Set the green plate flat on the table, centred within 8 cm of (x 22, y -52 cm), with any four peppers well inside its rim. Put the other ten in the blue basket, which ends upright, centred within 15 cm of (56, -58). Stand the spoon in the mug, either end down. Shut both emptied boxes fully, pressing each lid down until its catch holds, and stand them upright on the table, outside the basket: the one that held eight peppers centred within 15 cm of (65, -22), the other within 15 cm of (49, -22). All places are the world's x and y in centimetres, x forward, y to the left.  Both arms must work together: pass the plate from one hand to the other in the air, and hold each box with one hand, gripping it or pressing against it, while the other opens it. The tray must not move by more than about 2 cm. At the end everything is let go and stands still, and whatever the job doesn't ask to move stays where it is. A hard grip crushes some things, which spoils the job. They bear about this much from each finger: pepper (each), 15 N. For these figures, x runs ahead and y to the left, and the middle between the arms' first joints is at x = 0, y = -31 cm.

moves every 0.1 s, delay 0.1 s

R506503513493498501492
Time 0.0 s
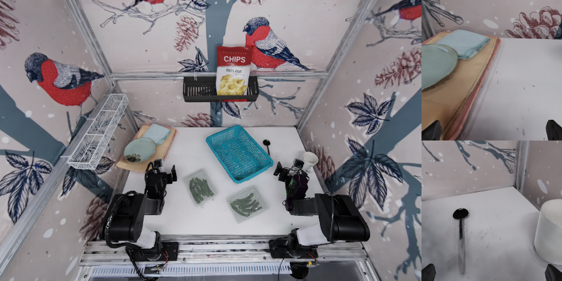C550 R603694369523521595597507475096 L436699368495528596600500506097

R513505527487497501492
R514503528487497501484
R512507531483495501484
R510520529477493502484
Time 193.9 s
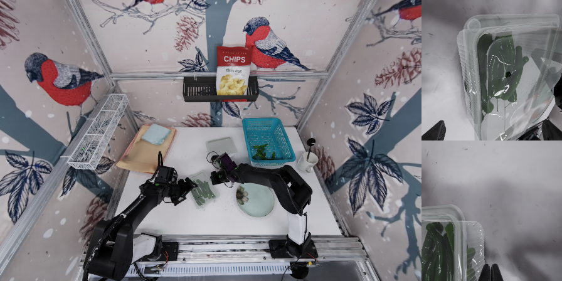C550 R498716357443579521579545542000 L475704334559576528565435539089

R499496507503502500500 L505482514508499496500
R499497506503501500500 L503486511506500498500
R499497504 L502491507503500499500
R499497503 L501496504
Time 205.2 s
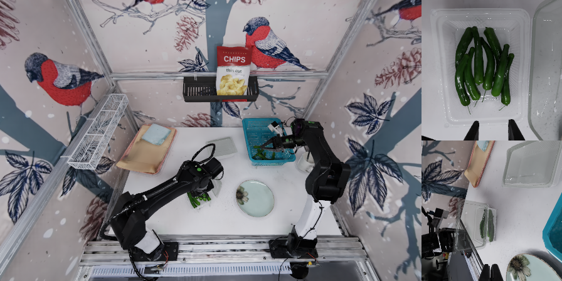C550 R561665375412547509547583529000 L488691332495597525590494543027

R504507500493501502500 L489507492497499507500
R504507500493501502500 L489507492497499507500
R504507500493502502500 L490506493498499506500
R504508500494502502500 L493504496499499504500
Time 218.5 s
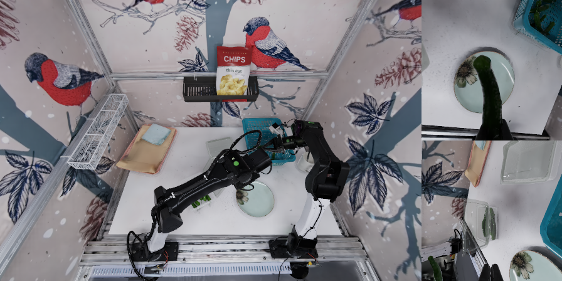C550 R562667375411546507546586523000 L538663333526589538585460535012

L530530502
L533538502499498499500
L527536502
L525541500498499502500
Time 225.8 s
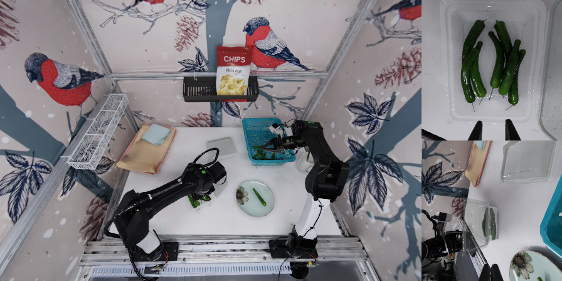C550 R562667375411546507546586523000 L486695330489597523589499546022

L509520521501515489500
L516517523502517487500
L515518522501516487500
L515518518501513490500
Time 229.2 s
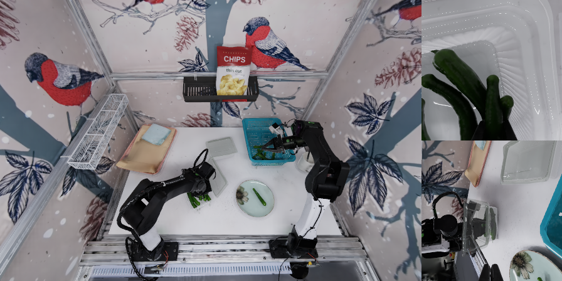C550 R562667375411546507546586523000 L489719342510597524596484524016

L499502498499499501495
L499501498
L499501498
L499501498
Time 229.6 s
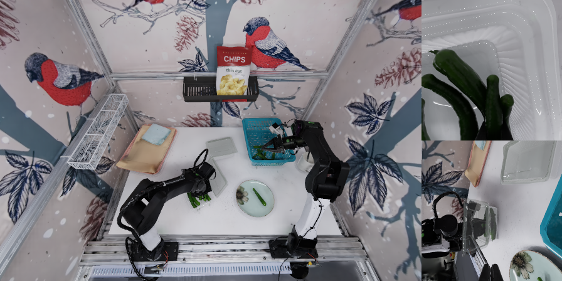C550 R562667375411546507546586523000 L489719342510597523596484524011

L499501498
L499501498
L499501498
hold
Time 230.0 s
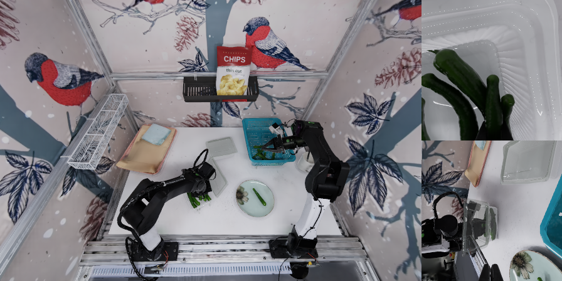C550 R562667375411546507546586523000 L489719342510597524596484525011

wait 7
L499488499
L498477499
L498464499
L499451502
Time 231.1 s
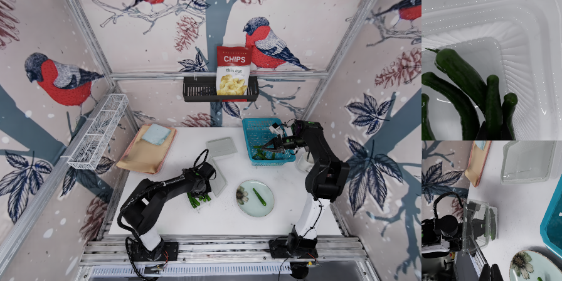C550 R562667375411546507546586523000 L488718340508597521596487525011

L501440505504500497500
L502435505504500497500
L500452503503500497500
L499470501
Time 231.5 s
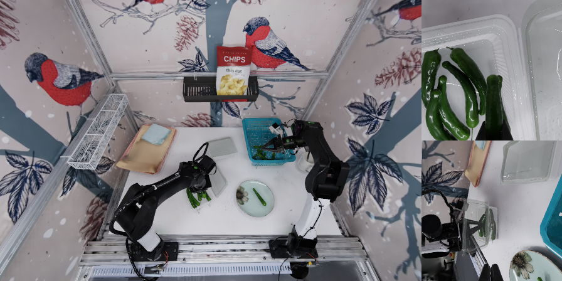C550 R562667375411546507546586523000 L489704341508597522596486525011

L497485499
L499487501
L501486504503500497500
L503486506504501497500
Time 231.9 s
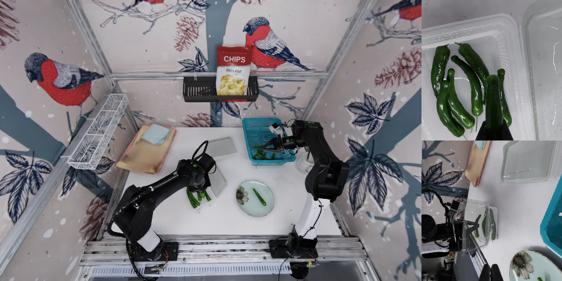C550 R562667375411546507546586523000 L487702340506598520596488525011

L504486506504501497500
L504488505504501497500
L503493504503501498500
L501498502
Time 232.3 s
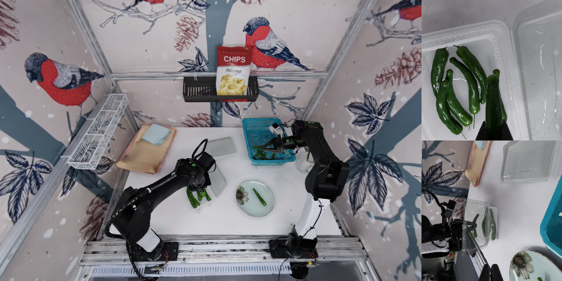C550 R562667375411546507546586523000 L488698340509597523596486525011

hold
L501501502
L501501502
hold
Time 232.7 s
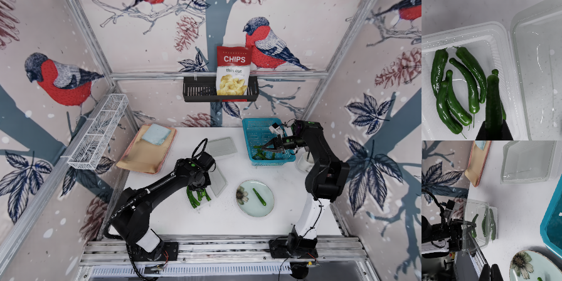C550 R562667375411546507546586523000 L488698341509597523596485524011

hold
hold
hold
L499502499
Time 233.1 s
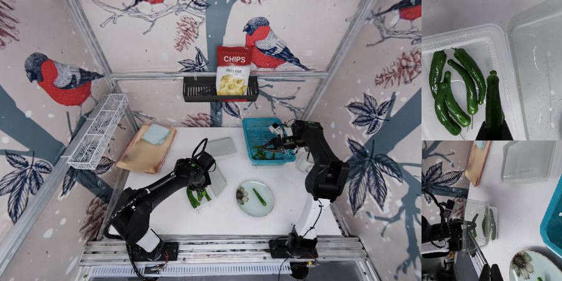C550 R562667375411546507546586523000 L489698341510597524596484524011

L499502499
L509480498
L519459496500499499500
L527440496
L528438491500498500500
L523446487497497503500
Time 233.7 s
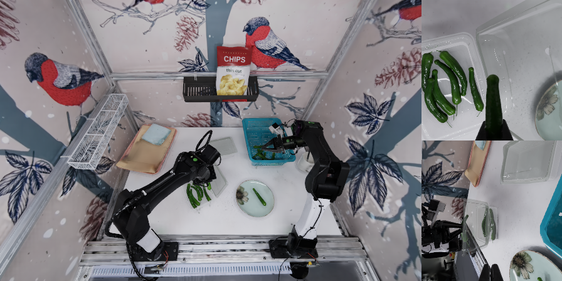C550 R562667375411546507546586523000 L497682343516594529595477521011

L519452484496496505500
L520467485496496505500
L522481485497496504500
L524492486497496504500
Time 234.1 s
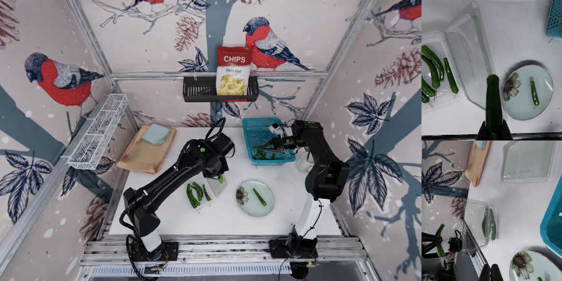C550 R562667375411546507546586523000 L509663341521593530594473519011

L515500491497495505500
L520503494499495503500
L525507494500495501500
L535507494501496499500
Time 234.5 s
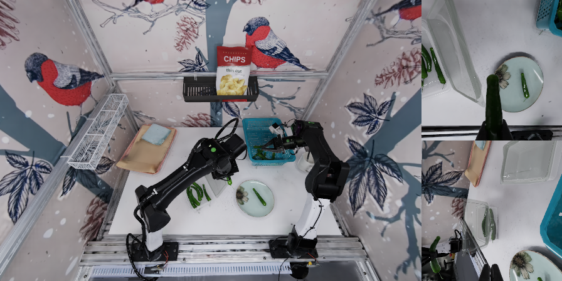C550 R562667375411546507546586523000 L519661338521593529594472520011

L529507495501497500500
L530508498502496499500
L532508499503495498500
L540510499504496498500
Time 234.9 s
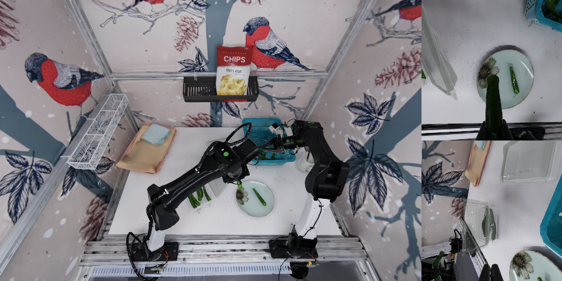C550 R562667375411546507546586523000 L529662335524593529593470520011

L532509500503496498500
L528520500502496500500
L522529501501496502500
L525536502500496503500
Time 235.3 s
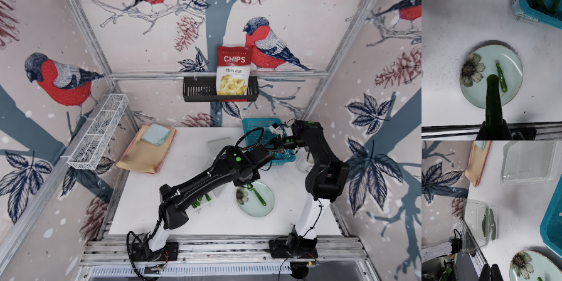C550 R562667375411546507546586523000 L539665334526592530593467519011

L520533502500497504500
L518539500499497506500
L515540501499497505500
L516544501499497506500
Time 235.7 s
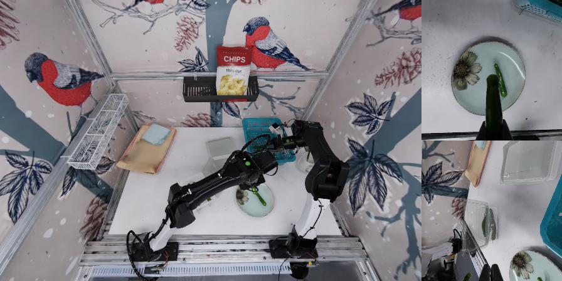C550 R562667375411546507546586523000 L545675333523593529593471521011

L512538501500497505500
L512542499499498506500
L513544499499498507500
L515549499499498507500
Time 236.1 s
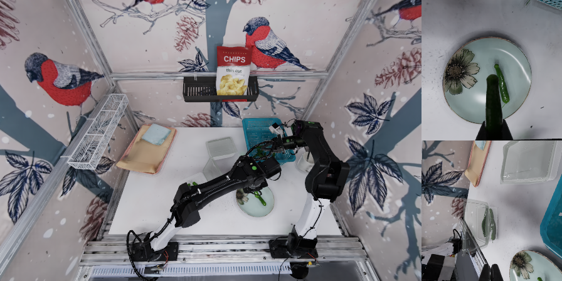C550 R562667375411546507546586523000 L549684333520594527594474522011

L511542499499498507500
L512539499500498506500
L513537500500497505500
L516542500500497505500
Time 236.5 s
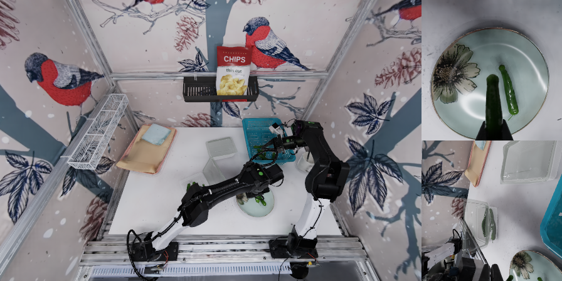C550 R562667375411546507546586523000 L553697332514596524596481522011

L510537499500498505500
L505536498500498505500
L502534499501498503500
L501537500501498503500
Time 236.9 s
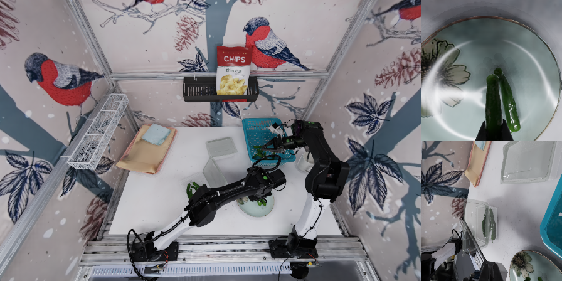C550 R562667375411546507546586523000 L557707332512597523596483523011

L498544499500498504500
L499532499501498503511
L499524499501498502511
L498517499501498503507
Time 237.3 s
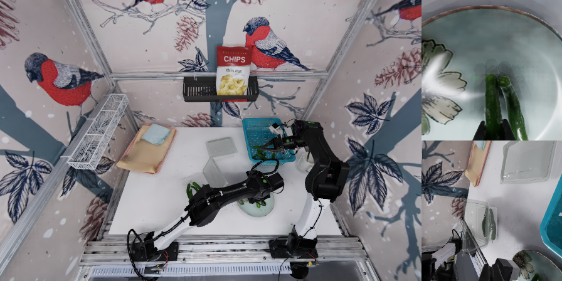C550 R562667375411546507546586523000 L557715333512597522596483523021

L497515499501498503500
L492492496501498504500
L488471493501498505500
L477454486501499505500
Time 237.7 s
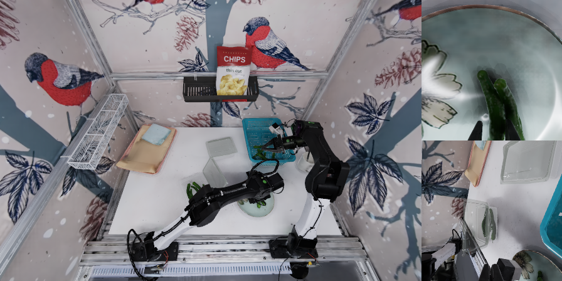C550 R562667375411546507546586523000 L558714333512597523596482523022

L467442480501499505500
L456439475501499506500
L452438474501499506500
L445449476502499508500
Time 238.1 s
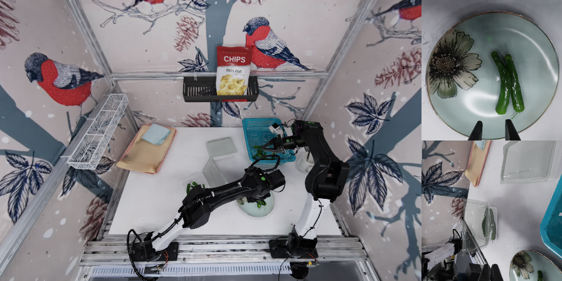C550 R562667375411546507546586523000 L550694327513596523596482522022

L438461478501499510500
L436478484501498511500
L439487491501499509500
L444494495502499508500
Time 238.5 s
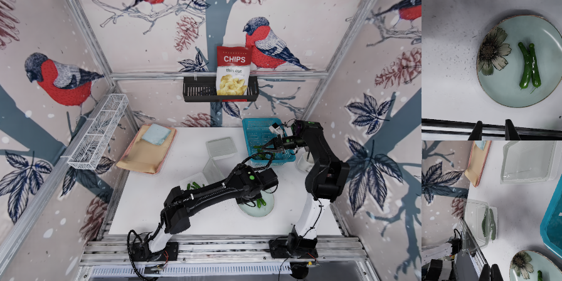C550 R562667375411546507546586523000 L534684320508597522597487522022

L446496499502500507500
L449496502503500506500
L450495502503501505500
L451498504503501505500
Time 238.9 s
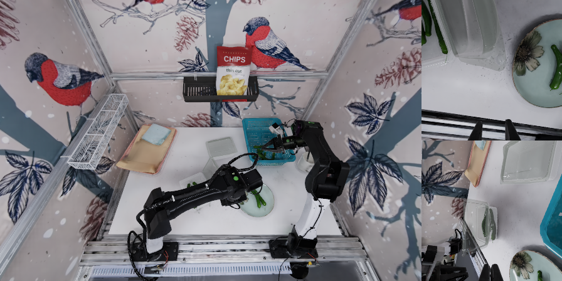C550 R562667375411546507546586523000 L518682318503598522597492522022

L451501506503501506500
L451504507503501506500
L453510511503502506500
L455514514503502506500
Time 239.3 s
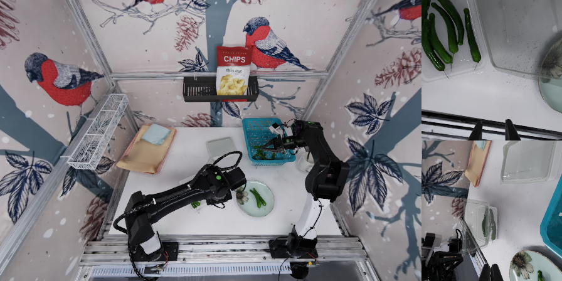C550 R562667375411546507546586523000 L505683319501597522597494522022

L460516516503503505500
L473513513503503504500
L478511511503503504500
L481510511503503503500
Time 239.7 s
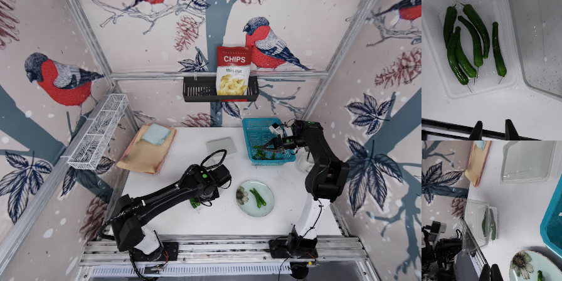C550 R562667375411546507546586523000 L494687323498597522598497522022

L480510511502502503500
L481509509502501504500
L484507507502502503500
L486507505502502503500
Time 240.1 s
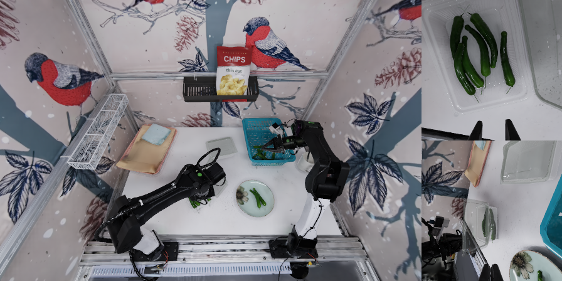C550 R562667375411546507546586523000 L489691326497597523598498521022

L486506504502501503500
L487505504501501503500
L487506504501500503500
L487506504501500503500
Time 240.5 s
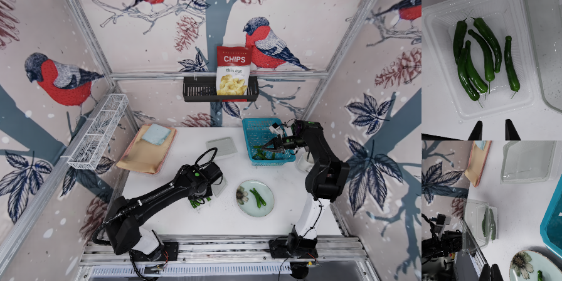C550 R562667375411546507546586523000 L486692327497597524598498520022

L489504501501500503500
L491502500501500503500
L493501500501500503500
L493502499501500503500
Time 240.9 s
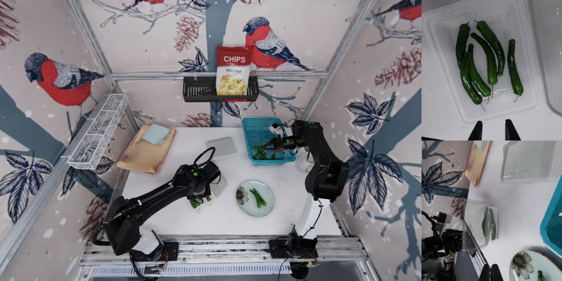C550 R562667375411546507546586523000 L485693328497597524598498520022

L493502499501500503500
L492502499501500503500
L493501499
L495500500
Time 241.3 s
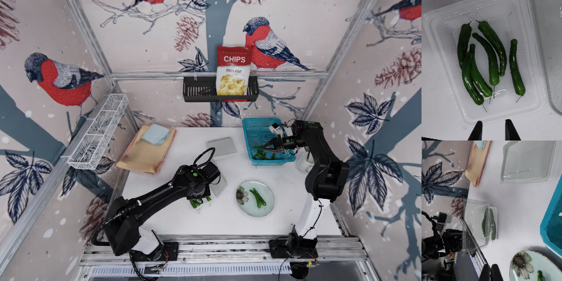C550 R562667375411546507546586523000 L485693328496597524598499519022

L497500500
L498501500
hold
hold
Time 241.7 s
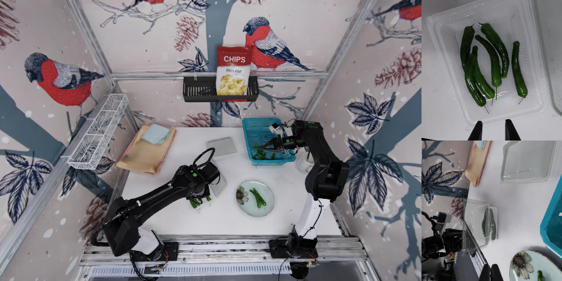C550 R562667375411546507546586523000 L484693328495597525598500519022

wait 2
L505509504499495494500
L510519508498491487500
L516527511497487481500
L523528513498486477500
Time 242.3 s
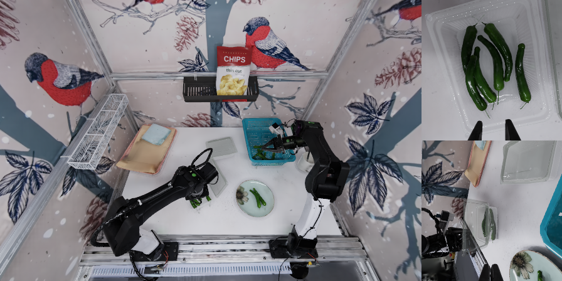C550 R562667375411546507546586523000 L483697329496597524597498524022

L529527515499486474500
L531526516499486474500
L528519514499489478500
L526517511499493483500
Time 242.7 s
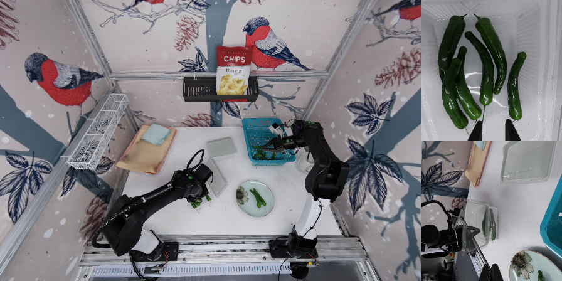C550 R562667375411546507546586523000 L486706332511597523591481537022

L523516508499496488500
L519517506498497491500
L515516504498497493500
L513514503498498494500
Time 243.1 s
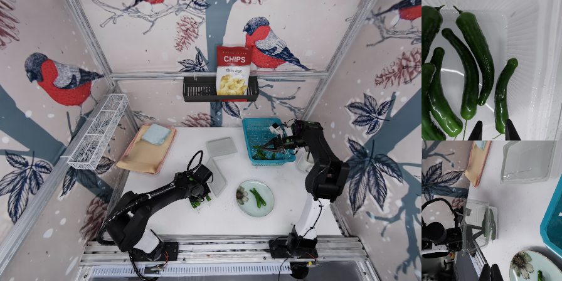C550 R562667375411546507546586523000 L490712335519595524587472541022

L512512503499498494500
L511512502498498495500
L511512502498498495500
L510512501498499495500
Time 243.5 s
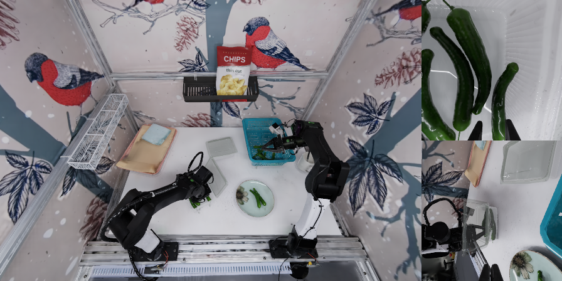C550 R562667375411546507546586523000 L491714335520595525586471542022

L509510500498499496500
L508507500498499496500
L508505500498499496500
L507504499497499497500
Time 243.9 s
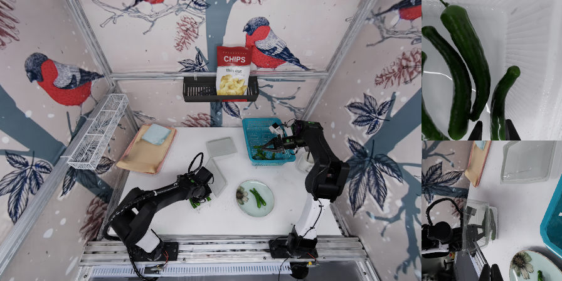C550 R562667375411546507546586523000 L492716336521594526585469542022

L507505498497499497500
L506505498497499497500
L506503499498500497500
L504501500
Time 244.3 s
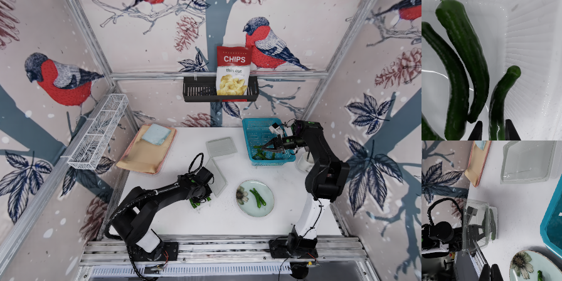C550 R562667375411546507546586523000 L492717336522594525584469543022

L503500500
hold
hold
hold
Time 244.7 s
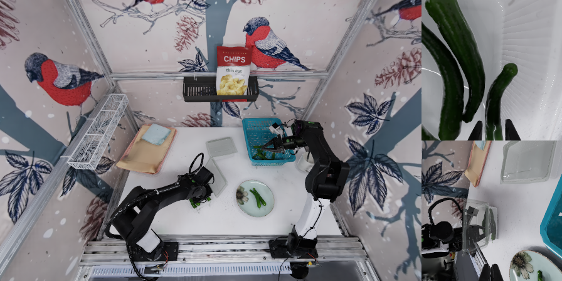C550 R562667375411546507546586523000 L493717335524594524584468544022

hold
L501505501
L502510502
L503514502
L503515502
